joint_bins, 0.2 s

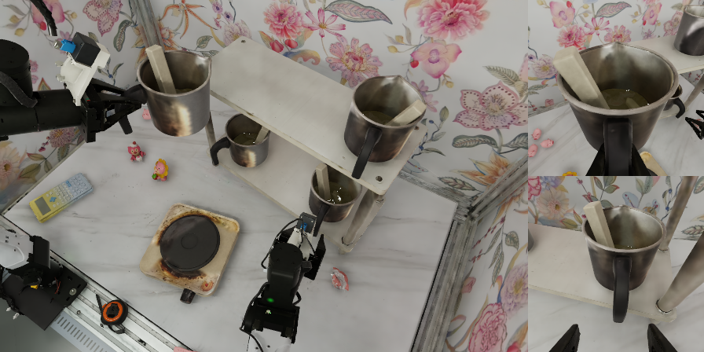R joints 18 68 30 16 12 4, 367 -228 166, 92 8 -38, 10 -99 2, 54. L joints -41 78 110 -56 -16 -6, 299 108 463, 84 -36 -40, -40 -91 -2, 18. Camera 51 -301 880, 47 28 -84, 51 -86 0

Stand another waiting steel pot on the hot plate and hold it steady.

128 128 128 128 128 128 151 128 128 128 128 128 128 0
